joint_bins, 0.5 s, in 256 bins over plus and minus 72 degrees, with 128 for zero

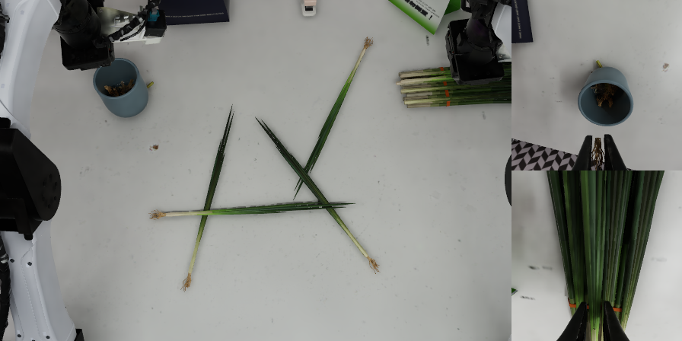R joints 4 142 129 -71 3 87, 503 -275 43, 9 -4 -100, -99 -12 -9, 12. L joints -2 130 130 -81 0 78, 471 296 139, 14 0 -99, -97 -19 -13, 13. Camera 12 -1 876, 35 7 -93, 4 -100 -6

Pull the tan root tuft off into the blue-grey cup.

128 125 128 127 128 128 47 128 143 131 126 128 128 28
